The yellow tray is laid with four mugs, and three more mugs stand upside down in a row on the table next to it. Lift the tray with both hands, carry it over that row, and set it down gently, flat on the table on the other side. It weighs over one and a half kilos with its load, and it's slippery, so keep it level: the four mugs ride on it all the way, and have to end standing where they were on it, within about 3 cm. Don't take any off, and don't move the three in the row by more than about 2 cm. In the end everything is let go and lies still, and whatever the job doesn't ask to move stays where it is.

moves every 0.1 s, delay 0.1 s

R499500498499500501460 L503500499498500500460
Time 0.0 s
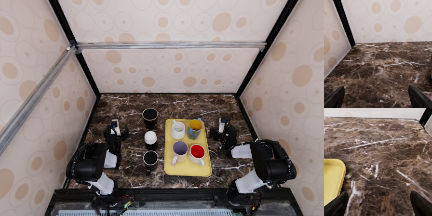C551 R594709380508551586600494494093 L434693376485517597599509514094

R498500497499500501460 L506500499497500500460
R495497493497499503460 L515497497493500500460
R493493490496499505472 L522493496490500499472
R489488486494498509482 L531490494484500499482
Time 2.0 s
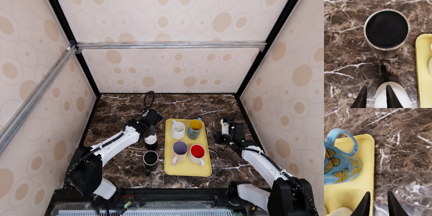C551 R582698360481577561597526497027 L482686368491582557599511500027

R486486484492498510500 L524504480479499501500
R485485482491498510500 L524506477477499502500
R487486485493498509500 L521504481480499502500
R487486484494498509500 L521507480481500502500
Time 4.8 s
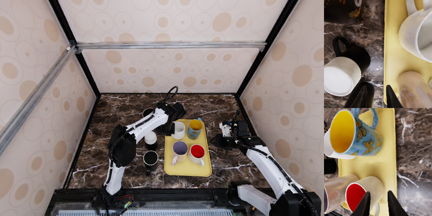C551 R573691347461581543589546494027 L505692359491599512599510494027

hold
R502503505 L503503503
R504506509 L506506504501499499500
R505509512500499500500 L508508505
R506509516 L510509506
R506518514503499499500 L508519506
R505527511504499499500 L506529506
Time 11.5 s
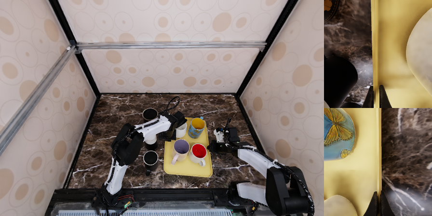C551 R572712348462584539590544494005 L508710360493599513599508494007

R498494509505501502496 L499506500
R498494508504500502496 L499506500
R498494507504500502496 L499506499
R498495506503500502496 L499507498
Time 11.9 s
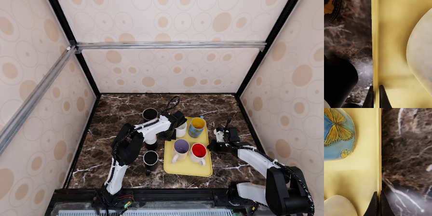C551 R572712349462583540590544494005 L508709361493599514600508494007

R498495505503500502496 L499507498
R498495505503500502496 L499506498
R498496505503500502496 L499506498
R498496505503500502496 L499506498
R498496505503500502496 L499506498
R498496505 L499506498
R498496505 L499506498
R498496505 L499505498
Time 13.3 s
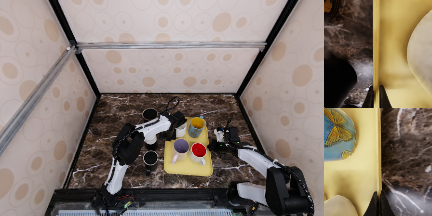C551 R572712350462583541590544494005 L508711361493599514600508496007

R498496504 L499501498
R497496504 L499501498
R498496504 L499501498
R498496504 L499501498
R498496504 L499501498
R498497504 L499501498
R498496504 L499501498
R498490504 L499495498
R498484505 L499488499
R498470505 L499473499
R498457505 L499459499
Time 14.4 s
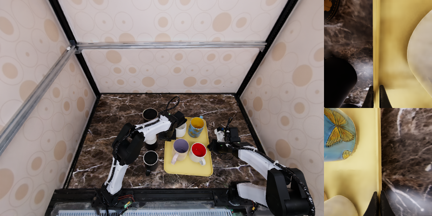C551 R572711349462582541589545493005 L508710360492599513600508495007

R498442507502498499496 L498445500
R497433508503498498496 L497437501
R489430508503498499496 L489434499
R482431506503498499496 L482434498
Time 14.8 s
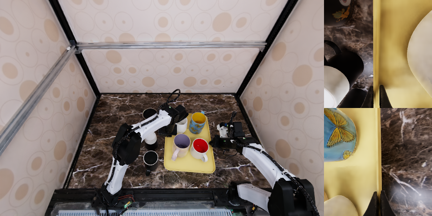C551 R572695350461582542589546493006 L508694361492599512600509496007

R470440504502498499496 L470442495
R462446503502498499496 L461447494
R456459504503498498496 L456460495502501499494
R455470507504498498495 L455472498503501498494
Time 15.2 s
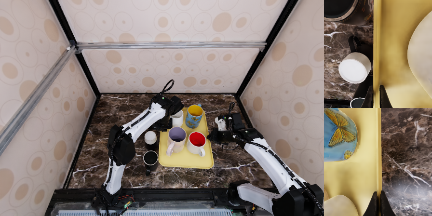C551 R563682349459582540588547493006 L499682360490599510599511497008

R460481511504499496495 L460483501504501497494
R461486514505500496495 L462490505505502497494
R461485518508500495495 L462489511508502496494
R459482521511500495495 L459487514510502496494
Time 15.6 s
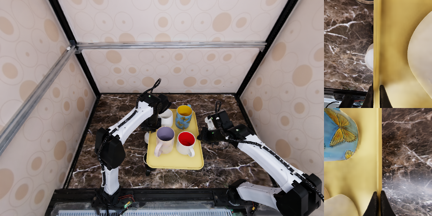C551 R549680346456583534587549492006 L484680355488599502599512499008

R471480523513501495495 L471484517512503496494
R471479525515501495495 L471483519514503496494
R469480525515501494495 L469484519514503496494
R460480525515501494495 L460485518514503497494
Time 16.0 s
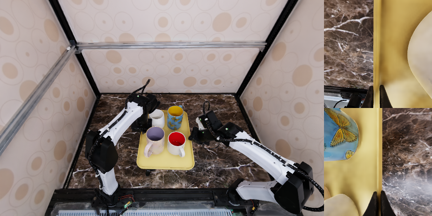C551 R538680346455584531587549493006 L473680354489599500599511499008

R469480525515501495495 L469483519514503498494
R469480525517501495495 L469483520515503498494
R468479526517502494495 L468483521516503498494
R460478527518502494495 L459484521516503498494
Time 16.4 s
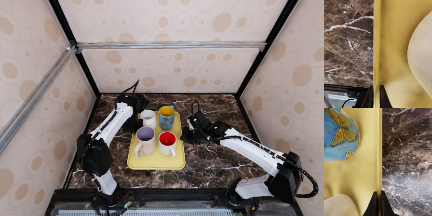C551 R527679346455584529587549493006 L462680353489599498599511501008

R469478526518501495495 L468482521516503498494
R470478526518502495495 L469482522517504499494
R468478527519502495495 L468483522517504499494
R460477527519502495495 L459484522517504499494
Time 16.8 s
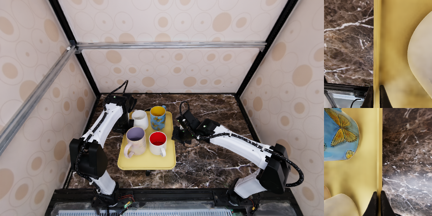C551 R514679346454584528587549494006 L449680352490599497599510503008

R470477526519503495495 L469483522517505499494
R470476526519503495495 L470483523517505500494
R469475526520504495495 L468483525518506500494
R460474527520503496495 L459483525518505500494
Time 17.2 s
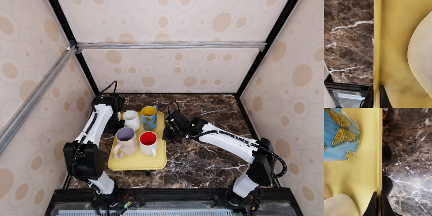C551 R504679346454585527587549495006 L439680352491599496599509504008

R470475527520504496495 L469483525518506500494
R471474526521504496495 L469482525519506501494
R469473526521504496495 L468482526519507501494
R461472527521504496495 L460482527519506501494
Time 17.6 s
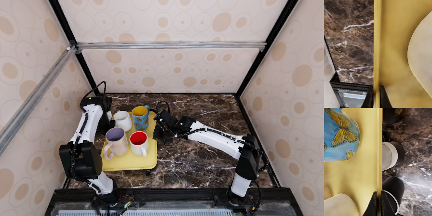C551 R492679347454585525587549496006 L427681350492600495599509506008

R470473527521505497495 L469482528519507502494
R471475527521506498495 L470484531520508502494
R470476528522506498495 L468486533520509502494
R461477530522506498495 L460488534520508502494
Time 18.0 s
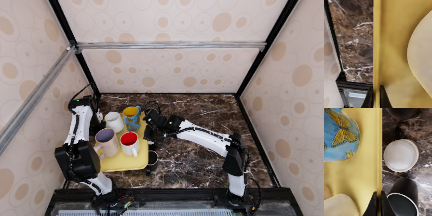C551 R481679346453585523588548498006 L416681348492600495599508508008

R468477530522506499495 L467488535519508503494
R470481529522507499495 L468491537520509503494
R470482528523507500495 L468493537520509503494
R464483529523506500495 L463495537521509503494
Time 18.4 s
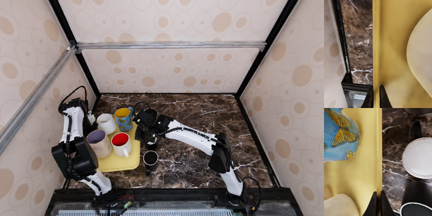C551 R471681347454586522588547499006 L405684347493600494599507509008

R462491528523506501495 L461503536520508504494
R464496528523507501495 L463509537520508504494
R474493527523507500495 L473507537520509504494
R476498528523507500495 L476512538520509504494
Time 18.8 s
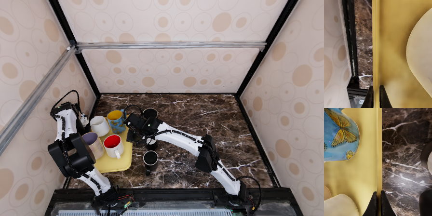C551 R460688347453586521588548500006 L394690347493600494599507511008

R479501528523507501495 L478516538520509504494
R484506528524508501495 L484520539520509504494
R486511530524508502495 L486523541521509505494
R487512532525507503495 L488521542521509506494
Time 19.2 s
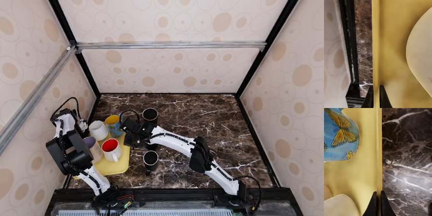C551 R456697346455587520589546500006 L391701346495600493599506511008

R488509533525507503495 L489518543522509506494
R489504532525507504495 L490513543522509506494
R489501532525507504495 L490509543521509506494
R491500532524508503495 L492509541519508505494
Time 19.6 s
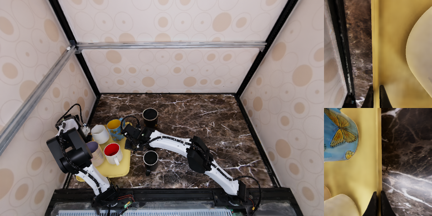C551 R455709347455586522589546501006 L389712347493600497599507510008

R493499529523508502495 L494511537517508504494
R495501528521507500495 L495511534516508503494
R495505526520507500495 L496511532515508503494
R496507525519507499495 L496510531513507502494
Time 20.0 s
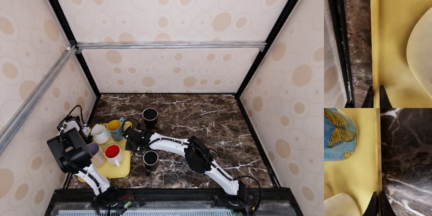C551 R454713348454585524588547503006 L389716349492600501599508510008

R497510524518508498495 L497509529512507502494
R500517523517508496495 L498511527511507501494
R503524522516508494495 L500512524510507500494
R505522520515508493495 L502510521509507500494
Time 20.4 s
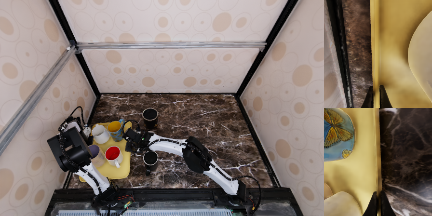C551 R453717349453585525588548503006 L388718350491600503599509509008

R507518519515508492495 L503507520508506499494
R500500500500500500495 L500500500500500500494
L500500500
hold
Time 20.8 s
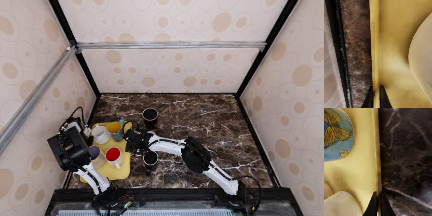C551 R453719349452585523588548503006 L388719350491600503599509509008

R500501500503501498495
R501501501505503497495
R501501501505503497495
R501501502505503497495
R503505501505503496495 L501502500
R504509501504503496495 L502504499
R506511500504503495495 L502505499499500499494
R507513500504503494495 L503506498
R507513500503503494495 L503506498
R508514500503503494495 L504507497499500498494
R508514500503503494495 L504507497
R507514500503503494495 L504507497
R507514500503503494495 L504508496498500498494
R507514500503503494495 L505508496498500498494
R507512500503502494521 L504507497498501498520
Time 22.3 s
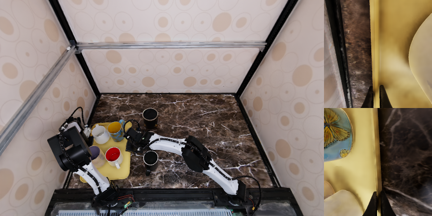C551 R453719348451585521587549503007 L387719350491600503599509509008

R506510501503502495521 L503506498499500498520
R507502502504500496528 L502499501501502498528
R513498502505497494513 L505493505504505496514
R517489501506495492507 L508482507504506494507
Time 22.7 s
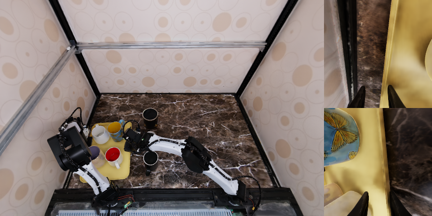C551 R450717348448582523584554497036 L385719348485599498598515514035

R522481500506495491500 L510472511506507494500
R523460499506495490500 L508450518509507495500
R524444497506495490500 L504431526513507497500
R532445496505495486500 L503415528515507498500
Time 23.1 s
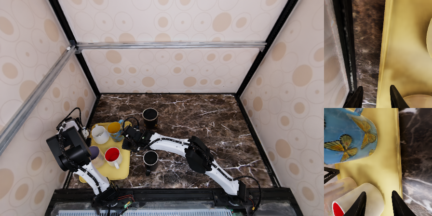C551 R445696347437573525576565500039 L385712344489599488598513514039

R544493498502497477500 L506432525515507498500
R554519498499498469500 L510434520514508497500
R554554500497499464508 L513457516512508495508
R550566502497499463508 L511467519513508496508
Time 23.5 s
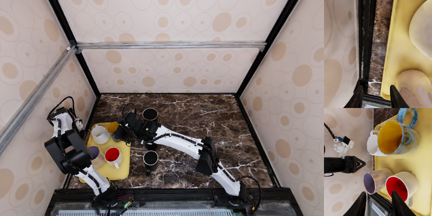C551 R445670345429565527569573503043 L384695345488599490598514515042

R546574504498498465500 L509477521514508497505
R543577505499498466500 L508481523515508497500
R541578505499498466500 L506481526516508498500
R541578506499498467500 L505481527517508499500
